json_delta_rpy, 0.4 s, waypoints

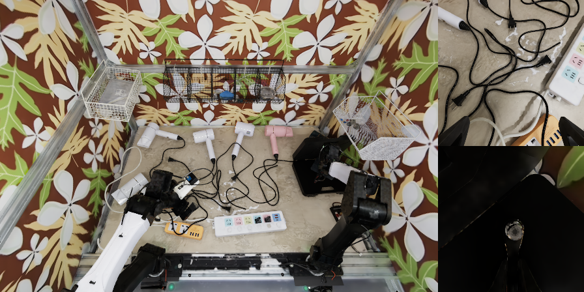R 407 -456 43, 44 -37 -82, -62 -79 2, 14. L 210 181 155, 39 -48 -78, -77 -64 1, 95. Camera -108 68 887, 62 -1 -78, -1 -100 0

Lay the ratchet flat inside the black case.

{"right": {"position": {"x": -0.5, "y": 0.1, "z": -5.8}, "rotation": {"roll": 0.1, "pitch": 0.2, "yaw": -0.1}, "grip": 0.00}, "left": {"position": {"x": -0.2, "y": -0.2, "z": -0.2}, "rotation": {"roll": 0.0, "pitch": 0.0, "yaw": -0.1}}}
